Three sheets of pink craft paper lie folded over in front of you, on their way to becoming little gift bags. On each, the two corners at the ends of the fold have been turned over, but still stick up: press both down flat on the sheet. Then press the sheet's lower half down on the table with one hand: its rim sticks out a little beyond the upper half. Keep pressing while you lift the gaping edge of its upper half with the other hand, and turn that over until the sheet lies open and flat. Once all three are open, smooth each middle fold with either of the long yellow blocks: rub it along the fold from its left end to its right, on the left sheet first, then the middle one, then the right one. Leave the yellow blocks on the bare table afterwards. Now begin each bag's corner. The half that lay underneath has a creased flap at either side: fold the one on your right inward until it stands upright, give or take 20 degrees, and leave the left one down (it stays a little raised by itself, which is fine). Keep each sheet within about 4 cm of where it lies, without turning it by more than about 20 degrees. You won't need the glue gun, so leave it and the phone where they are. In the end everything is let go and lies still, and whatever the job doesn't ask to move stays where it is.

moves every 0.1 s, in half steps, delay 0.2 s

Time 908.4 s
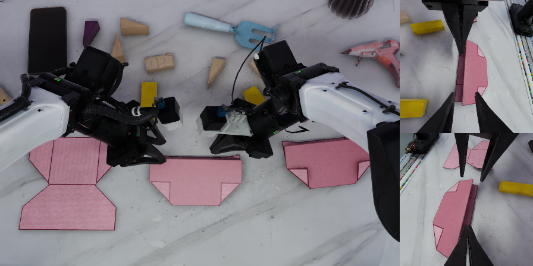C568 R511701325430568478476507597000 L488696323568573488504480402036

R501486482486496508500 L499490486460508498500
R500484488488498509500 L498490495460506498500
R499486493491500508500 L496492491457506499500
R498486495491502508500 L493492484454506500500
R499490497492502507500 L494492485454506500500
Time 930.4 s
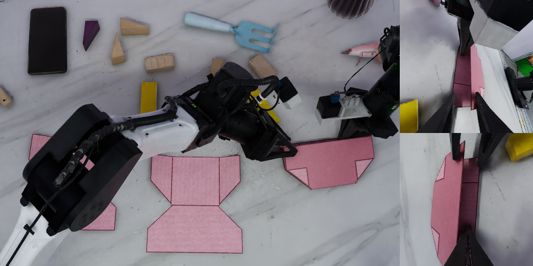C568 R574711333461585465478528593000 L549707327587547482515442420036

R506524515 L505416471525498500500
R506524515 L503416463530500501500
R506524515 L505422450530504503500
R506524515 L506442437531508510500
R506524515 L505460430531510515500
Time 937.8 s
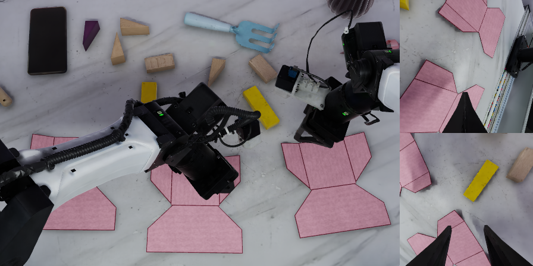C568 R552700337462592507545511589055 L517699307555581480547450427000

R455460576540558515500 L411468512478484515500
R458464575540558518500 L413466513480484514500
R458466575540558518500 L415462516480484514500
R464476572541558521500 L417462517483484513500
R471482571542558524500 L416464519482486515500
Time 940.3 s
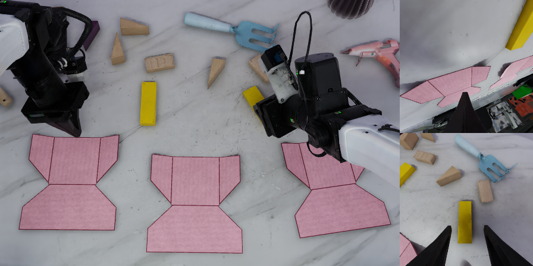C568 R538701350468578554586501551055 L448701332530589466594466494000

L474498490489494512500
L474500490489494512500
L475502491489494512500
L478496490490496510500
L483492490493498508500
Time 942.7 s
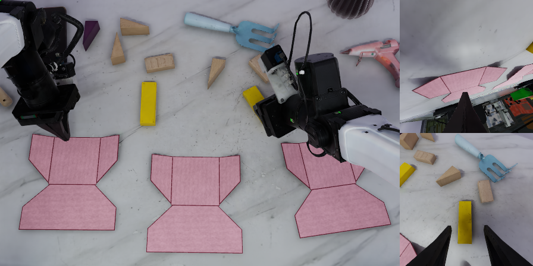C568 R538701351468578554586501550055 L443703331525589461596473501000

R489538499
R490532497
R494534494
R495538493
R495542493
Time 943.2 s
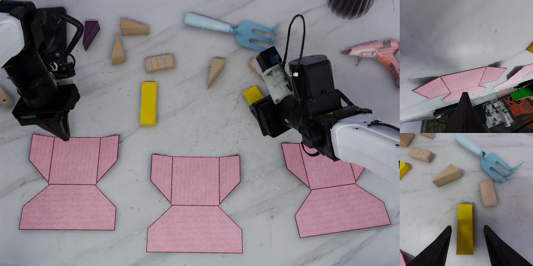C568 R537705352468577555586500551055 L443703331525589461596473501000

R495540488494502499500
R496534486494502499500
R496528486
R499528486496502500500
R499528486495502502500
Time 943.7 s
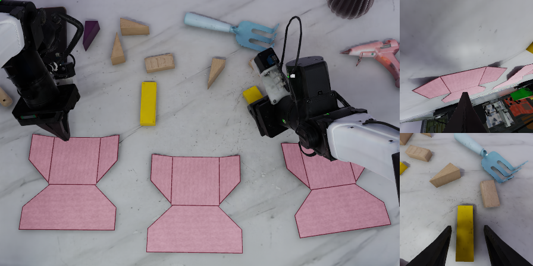C568 R536707353468577555586500551055 L443703331525589461596473501000

R499526486494502499500
R499516493
R499506497
hold
hold
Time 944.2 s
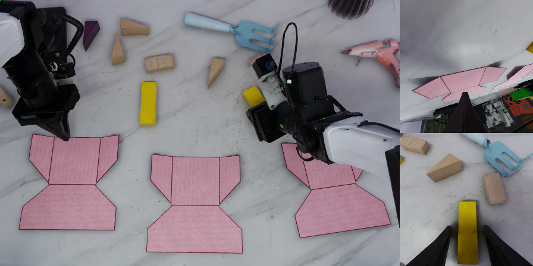C568 R536710351468578553587501550055 L443703331525589461596473501000

R501476498
R501454498
R500452500
R499432506
R496426511505500503500
R498430508
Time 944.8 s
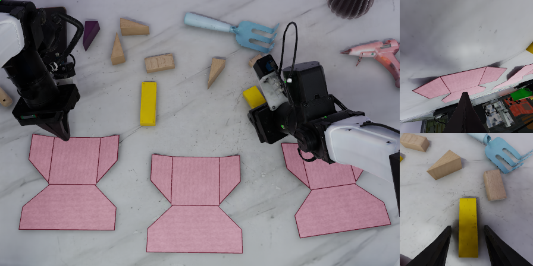C568 R536709350469580552587501550055 L443703331525589461596473501000

R499436506
R498450503
R498462503
R500468504
R499466506
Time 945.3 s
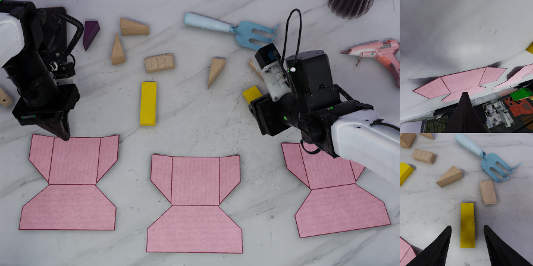C568 R536702351469580552587501550055 L443703331525589461596473501000

R498466508505500503500
R499470506507500504500
R500478504508500502500
R503492499
R503506495
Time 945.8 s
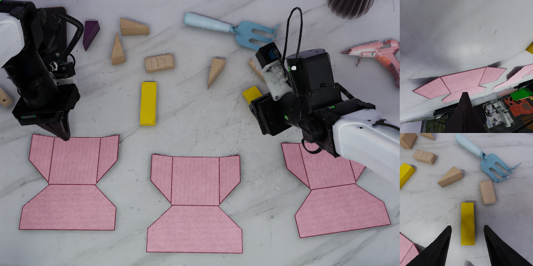C568 R536700351469579552587501550055 L443703331525589461596473501000

R505514491
R505514491
R503508495
R501502498
R502502497
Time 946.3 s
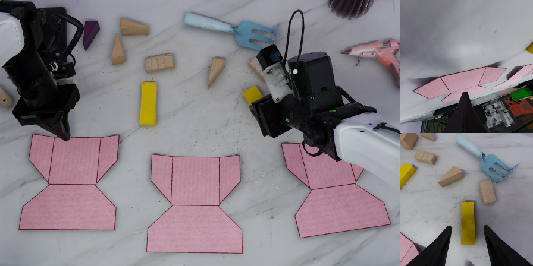C568 R537701350469579553587501550055 L443703331525589461596473501000

R502504497
R502504497
R502502497
hold
hold
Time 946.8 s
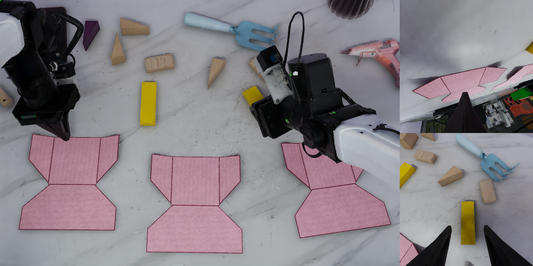C568 R537701350469579553587501550055 L443703331525589461596473501000

hold
hold
hold
hold
hold
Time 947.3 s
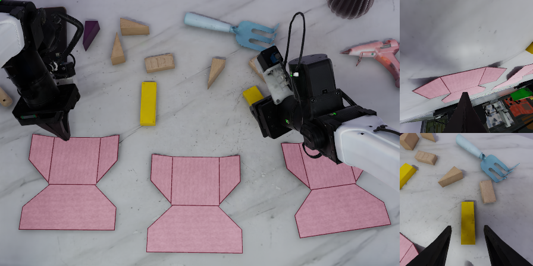C568 R537701350469578554587501550055 L443703331525589461596473501000

R501516503
R500528504
R499536506
R499542506
R498546503
R498542503
R498534503
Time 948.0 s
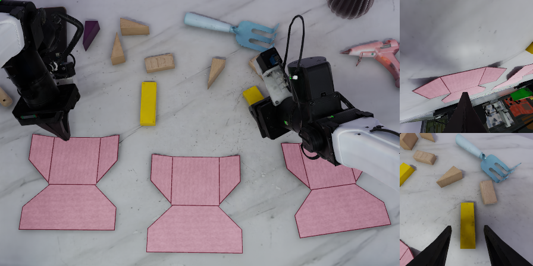C568 R536703351468577555587500550055 L443703331525589461596473501000

R498534503
R499536502
R498540499494500499500
R499536497494500499500
R499530497494500499500
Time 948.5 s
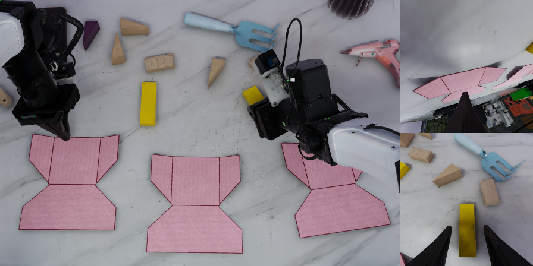C568 R536706352468577556587500549055 L443703331525589461596473501000

R499526497
R499524497
R499526497494500499500
R500526496494500499500
R500520496
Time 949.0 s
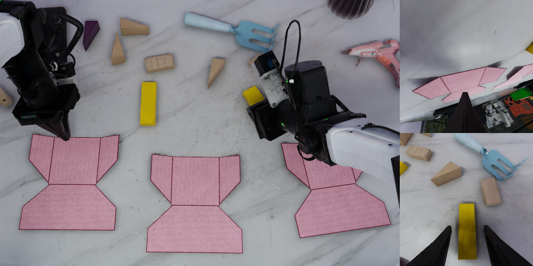C568 R536707352468577556587500549055 L443703331525589461596473501000

R498510499
hold
hold
hold
hold
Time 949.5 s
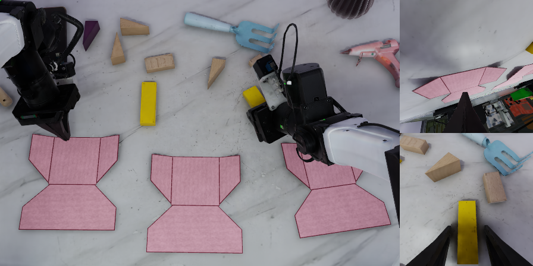C568 R536711351469578554587501549055 L443703331525589461596473501000

hold
R499498502500500500460
R499498502500500500460
R499498502500500500463
R499498502500500500472
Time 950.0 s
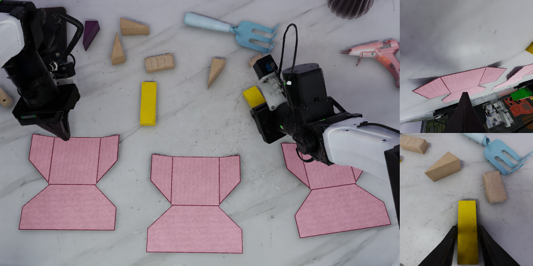C568 R536711351469579554587501549033 L443703331525589461596473501000

R499496502500500500472
R499498502500500500472
R499480502
R499460502
R499434502
R500408500
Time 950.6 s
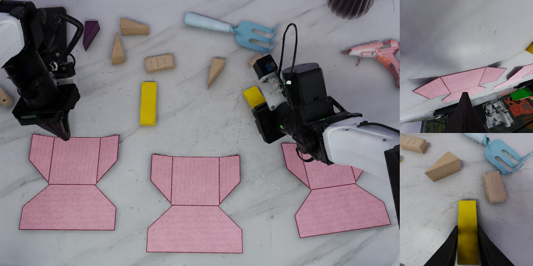C568 R536711351469579553587501549029 L443703331525589461596473501000

R498404483504492500490
R497418464503486499490
R474452449497480496490
R446478445494474494490
R425492446494472494490
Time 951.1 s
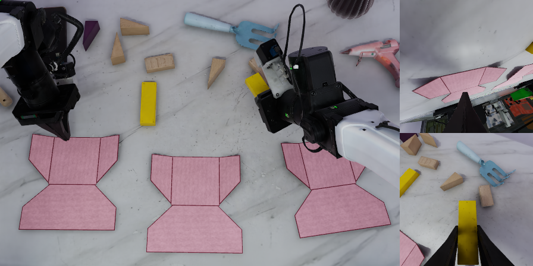C568 R536697351468578554586500551029 L443703331525589461596473501000

R420490455497472496490
R423486466499476497490
R425488469499478497490
R425494469499478497490
R426500468497478496490
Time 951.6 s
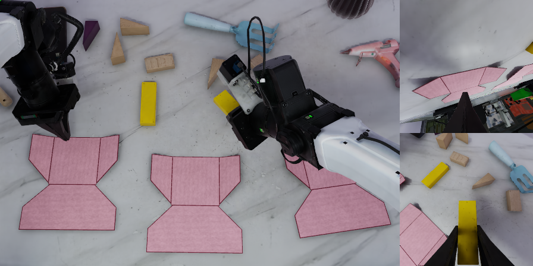C568 R520695341461580545576501565029 L443703331525589461596473501000

R429500467497480496490
R428498469497480496490
R427496470499480497490
R427496470499480497490
R427498470499480497490
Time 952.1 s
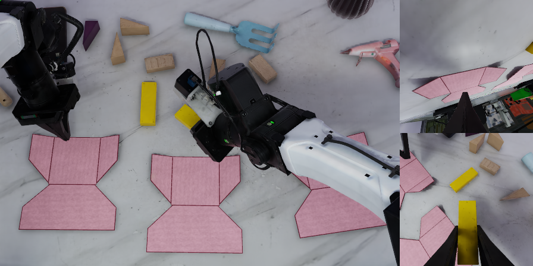C568 R503695334455581537564501577029 L443703331525589461596473501000

R428500469499480497490
R428500469498480499490
R428498469498480499490
R428498469500478500490
R426498468500478500490
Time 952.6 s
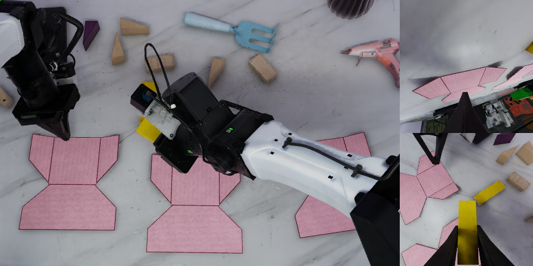C568 R486695328450582530553501585029 L443703331525589461596473501000

R426498465500476500490
R424498464500476500490
R424498464499474502490
R424498464499474502490
R424500464499474502490
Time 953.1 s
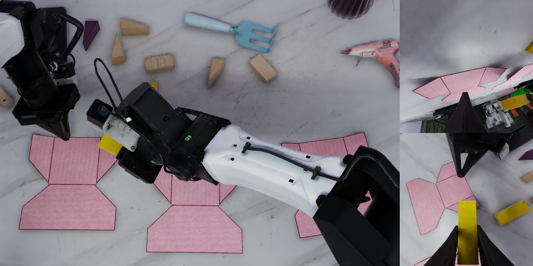C568 R470695322446581523541501591029 L443703331525589461596473501000

R422502463499474502490
R421506465499472502490
R422512467499472502490
R451510477500478500490
R458514481498480499490
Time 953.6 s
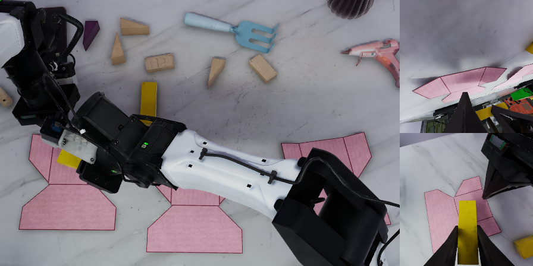C568 R453695316442580516528501596029 L443703331525589461596473501000

R461514483498482499490
R454514488499482502490
R469512485500484500490
R477512485500486500490
R478508485500486500490
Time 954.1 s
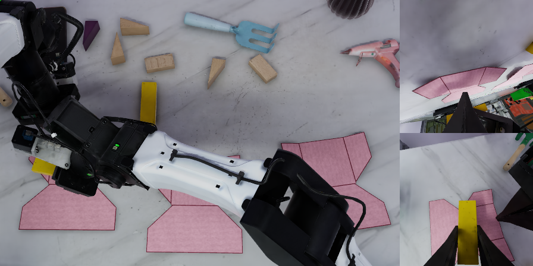C568 R443698314440579511519501598029 L443703331525589461596473501000

R475506491499486502490
R476508489499488502490
R481510489500488500490
R484510488500488500490
R484508488500488500490
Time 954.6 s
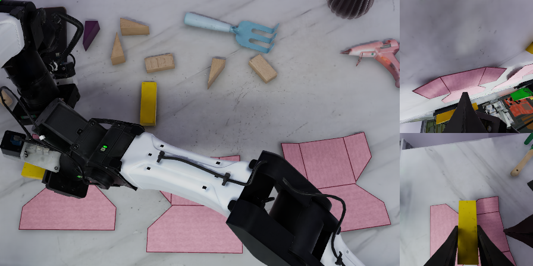C568 R438700314439579508514501599029 L443703331525589461596473501000

R484506488500488500490
R489504491500490500490
R494504490498492499490
R498504492498494499490
R498504492497494501490
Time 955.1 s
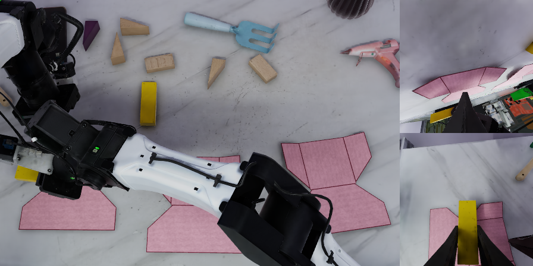C568 R435701313438578507511500599029 L443703331525589461596473501000

R498502492497494501490
R498502492497494501490
R498502495
R499502497
hold
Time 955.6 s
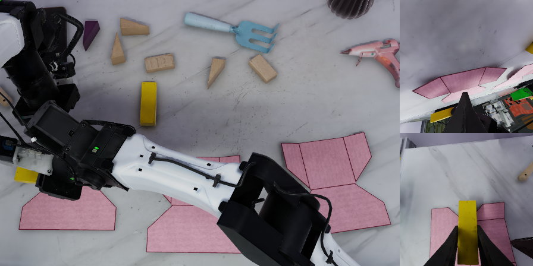C568 R435701312438578505510501600029 L443703331525589461596473501000

hold
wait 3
L503520506
L508540514
L508540514
L507536508
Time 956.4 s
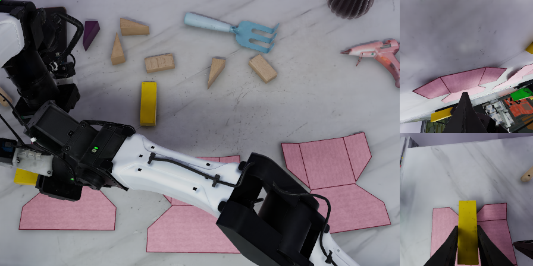C568 R435701312438578504508502600029 L443703331525589461596473501000

R488512500 L504524505
R475524500 L504516505
R466536499 L503514502
R463542493 L504514500
R475546491 L503526499
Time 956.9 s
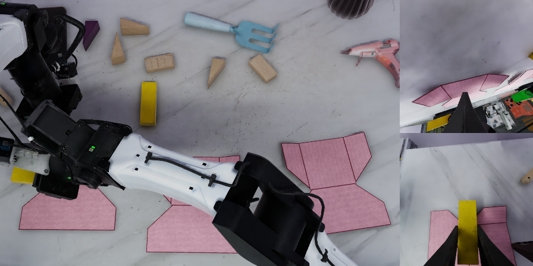C568 R432703313437578504508501600029 L443706333525589462596473501000

R488546493 L503536499
R497530496 L499544502
R496516503 L496550503
R499512502 L497540501
R502514501 L498530499
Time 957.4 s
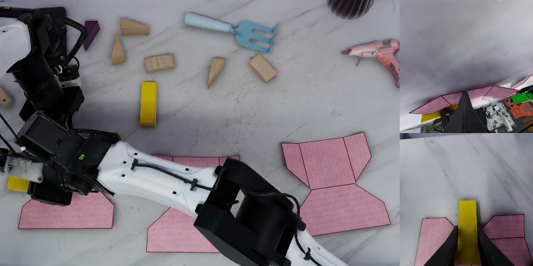C568 R429710311438578503506502600029 L443711334525589462596473501000

R516514500 L498530499
R532516500 L498530499
R546512500 L498530499
R559508501498504495490 L498530499
R565510498498502492490 L498530499
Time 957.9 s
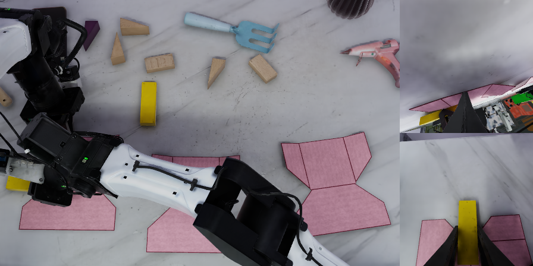C568 R428710311435576504506500600029 L443711334526589462596473501000

R569512500497502489490 L498530499
R570512503497502489490 L498530499
R571512504497502489490 L497530498
R576512504497502489490 L497530498
R576514504497502489490 L497530498
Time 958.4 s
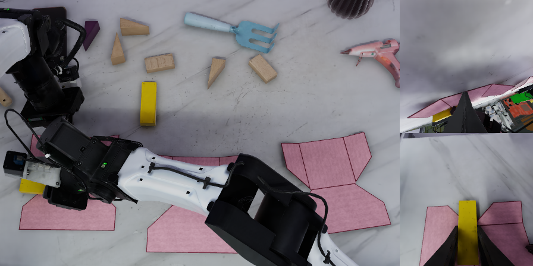C568 R435710310434575504506500600029 L443711334527589462596472502000

R576514504497502489490 L497530498
R574514503497502489490 L497530498
R575514501498502487490 L497530498
R577514502498502487490 L497530498
R578514500498502487490 L497530498
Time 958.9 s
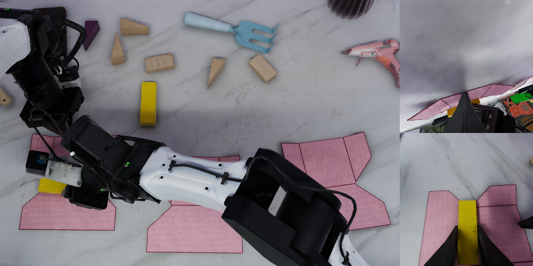C568 R444710310434575504506501600029 L443711334527589462596472502000

R578516500497502489490 L497530498
R581516502496504486490 L497530498
R579516506497504489490 L497530498
R579516506498504487490 L497530498
R578514505498504487490 L497530498
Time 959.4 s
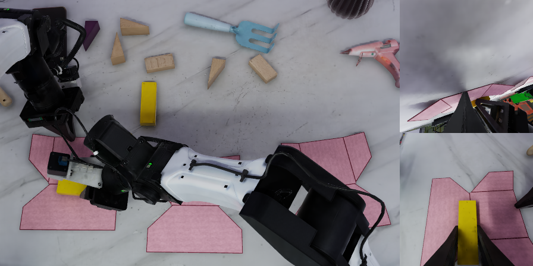C568 R452710310434575503505501600029 L443711334527588462596472502000

R563514506500504488490 L497530498
R553514504498504487490 L496530500
R541486505498504487490 L496530500
R539460504498506487490 L497530498
R538434505500506488490 L497530498
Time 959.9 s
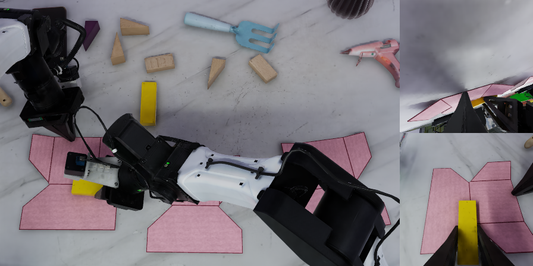C568 R458710310434575502504502600029 L443711334527588462596472502000

R527406509501506494490 L497530498
R512410511 L500508491
R507428513505502503490 L504492484
R510456510 L507480479
R512474507 L508474477
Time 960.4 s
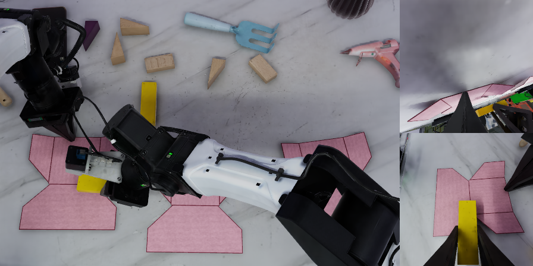C568 R462703309438578501506503600029 L443711334527588462596472502000

R511472509 L508464477
R508470511505502503490 L506458481
R506470510505502503490 L504452481
R502472508505502503490 L500446484
R501484503 L501442487
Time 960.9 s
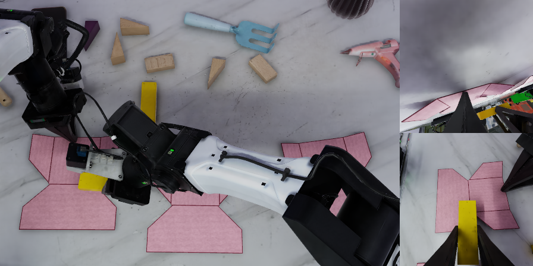C568 R463701310439579501507503600029 L444711333526588461596472502000

R500498500 L500438491
R498504499 L501434494
R498504499 L501438494505502503500
R498504499 L499444493
R498504499 L499450493
